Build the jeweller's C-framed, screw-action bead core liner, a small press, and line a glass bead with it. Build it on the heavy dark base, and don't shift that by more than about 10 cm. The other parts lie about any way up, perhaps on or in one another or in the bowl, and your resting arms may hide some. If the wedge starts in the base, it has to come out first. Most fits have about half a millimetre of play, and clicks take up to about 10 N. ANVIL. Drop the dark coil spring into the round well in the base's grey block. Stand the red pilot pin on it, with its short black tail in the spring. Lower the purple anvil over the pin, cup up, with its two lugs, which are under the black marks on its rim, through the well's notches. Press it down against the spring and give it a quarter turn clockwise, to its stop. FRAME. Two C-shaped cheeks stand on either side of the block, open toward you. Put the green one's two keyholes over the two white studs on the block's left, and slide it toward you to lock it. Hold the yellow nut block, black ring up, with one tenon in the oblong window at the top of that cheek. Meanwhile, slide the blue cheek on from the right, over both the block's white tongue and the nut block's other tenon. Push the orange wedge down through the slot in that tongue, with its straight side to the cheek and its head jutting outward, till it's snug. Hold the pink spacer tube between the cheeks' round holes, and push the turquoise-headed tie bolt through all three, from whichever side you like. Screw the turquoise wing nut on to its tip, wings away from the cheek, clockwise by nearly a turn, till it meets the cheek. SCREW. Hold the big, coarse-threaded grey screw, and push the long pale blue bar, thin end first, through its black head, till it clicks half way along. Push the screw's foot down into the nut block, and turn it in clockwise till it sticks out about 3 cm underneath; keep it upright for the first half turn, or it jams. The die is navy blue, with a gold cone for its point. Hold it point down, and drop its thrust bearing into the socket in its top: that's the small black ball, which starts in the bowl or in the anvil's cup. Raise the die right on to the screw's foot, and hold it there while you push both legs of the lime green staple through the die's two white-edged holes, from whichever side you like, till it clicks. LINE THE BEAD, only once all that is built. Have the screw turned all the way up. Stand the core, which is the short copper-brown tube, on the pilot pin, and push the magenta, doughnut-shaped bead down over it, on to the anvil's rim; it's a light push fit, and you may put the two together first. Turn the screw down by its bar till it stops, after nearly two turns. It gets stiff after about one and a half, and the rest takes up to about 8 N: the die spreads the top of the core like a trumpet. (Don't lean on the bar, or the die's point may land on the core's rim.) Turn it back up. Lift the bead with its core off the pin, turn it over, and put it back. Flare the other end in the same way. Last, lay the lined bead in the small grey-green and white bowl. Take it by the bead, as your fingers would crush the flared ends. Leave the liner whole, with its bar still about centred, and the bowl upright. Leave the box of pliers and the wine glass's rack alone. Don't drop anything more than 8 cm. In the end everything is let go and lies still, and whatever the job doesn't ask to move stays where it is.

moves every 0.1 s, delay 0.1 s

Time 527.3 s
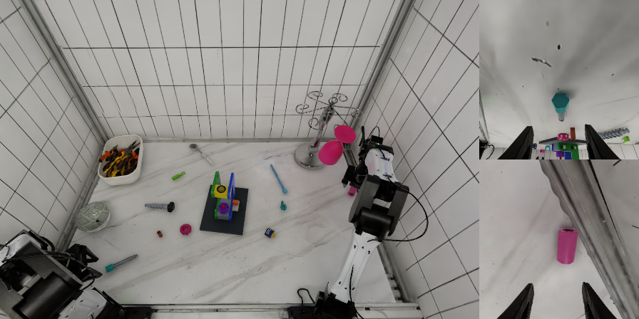C550 R603712390505599512586502448052 L382714317537591520451501587050

R515497514503505497500
R514496513503504497500
R512494512504504498500
R510492510505503498500
R509492509505502498500
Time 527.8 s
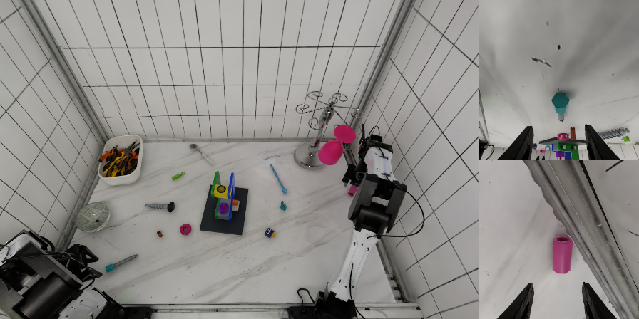C550 R605713391507599509584499445052 L382714317537591520451501587050

R509492510506502498500
R509492510506502498500
R508492510505501498500
R506493508504501499500
R503495507503500499500
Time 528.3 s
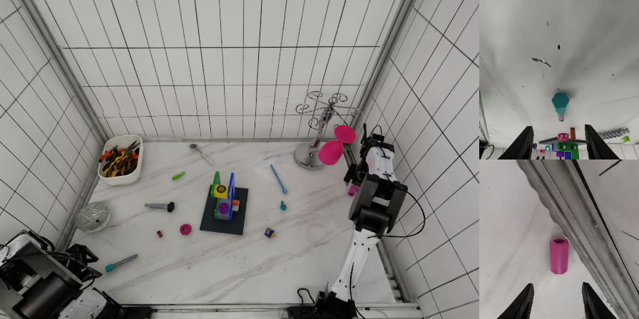C550 R607712392508599511583499444052 L382714317537591520451501587050

R500500503
R499502501
R499502500
R498502499
R498502499
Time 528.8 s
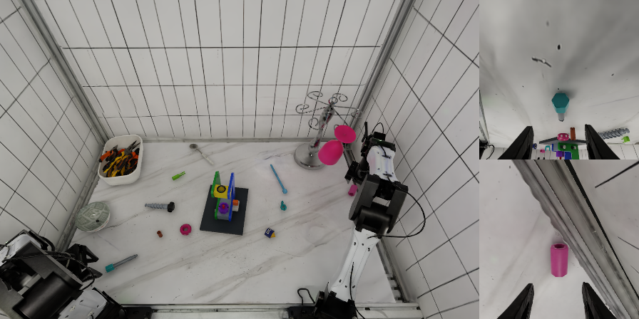C550 R607711393509599513583500444052 L382714317537591520451501587050

R498502499
R498502499
R498502499
R498502499
R499502499
R499502499
R499502499
R499502499
R499502499
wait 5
R501507501
R502514502
R502513502
R502514504
R503511506
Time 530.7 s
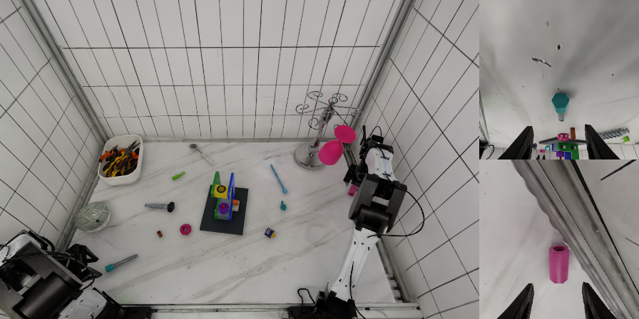C550 R607715393508599511583499444052 L382714317537591520451501587050

R503510507
R503507505
R503506505
R503506504
R503507505
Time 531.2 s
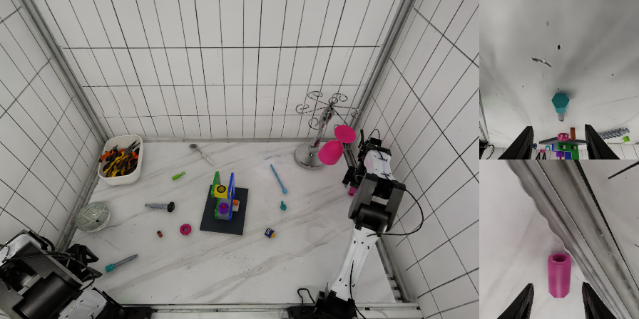C550 R608719394508599511583499444052 L382714317537591520451501587050

R503508504
R503508504
R503505504
R502502503
R502500503
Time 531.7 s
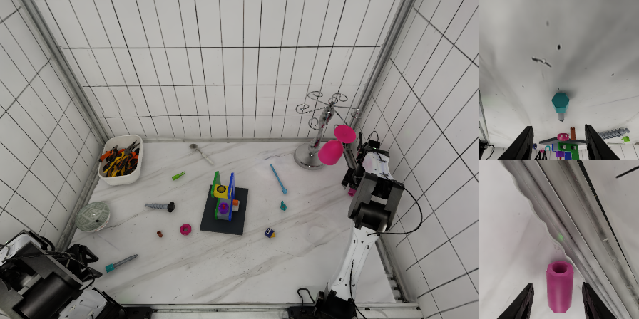C550 R608722394508599511583499444052 L382714317537591520451501587050

R502499502
R502498502
R502498502
R502498502
R502498501
R502498501
R501498501
R501498500
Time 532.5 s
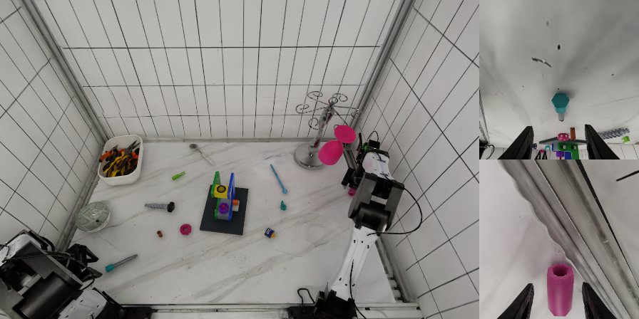C550 R608722395509599512583500444052 L382714317537591520451501587050

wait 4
R500499501501500500460
R500499501501500500460
R500499500501500500467
R500499500500500500476
R500499499500500500476
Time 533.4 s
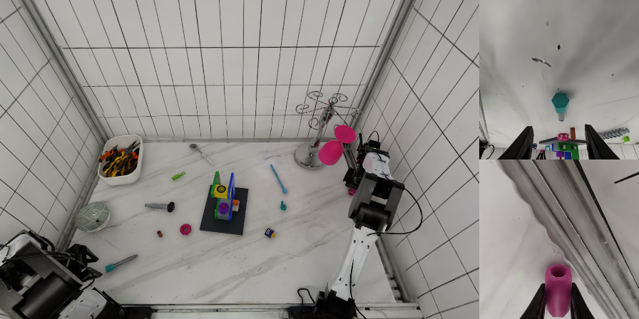C550 R608723395509599512583500444024 L382714317537591520451501587050

R500499499500500500476
R500479499
R500459499
R500459501
R500466502
R498481498
R498486497
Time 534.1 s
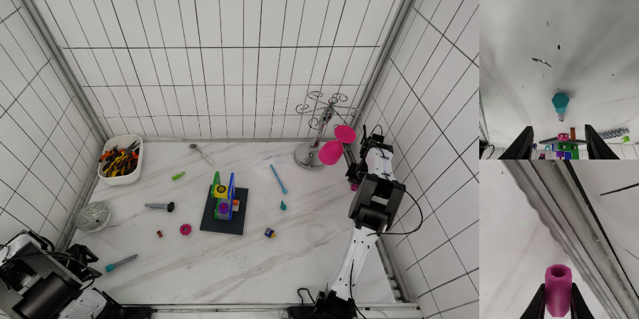C550 R609716396509599513583500444024 L382714317537591520451501587050

R499486500
R500486502
R501487504503500499490
R501490504
R501495503
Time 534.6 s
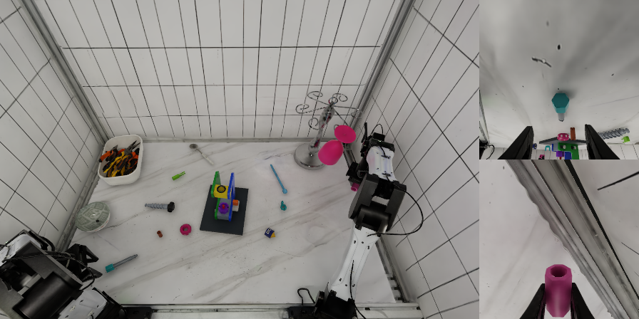C550 R609713395509599512583500444024 L382714317537591520451501587050

hold
R499503500
R500503500
R500503500
R500503499
R500503499
R500503499
R499503499
R499503499
R499503498
R499503499
R499503499
R499503498
R499503499
R500502499
R500501499
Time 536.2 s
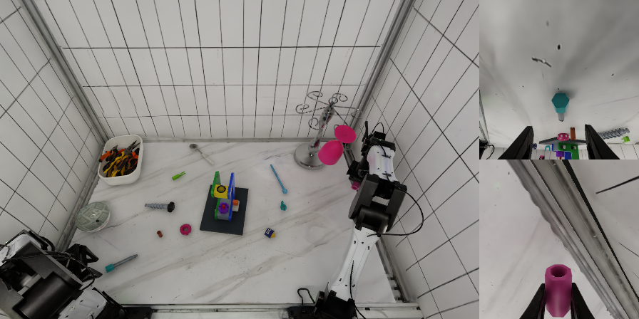C550 R609712395509599513583500444024 L382714317537591520451501587050

hold
R497489492500498499490 L501505501
R493476484500496499490 L503509502500499499500
R490463479501494498490 L505513503
R494462487503495498490 L504511503
R493460486503494498490 L504512505
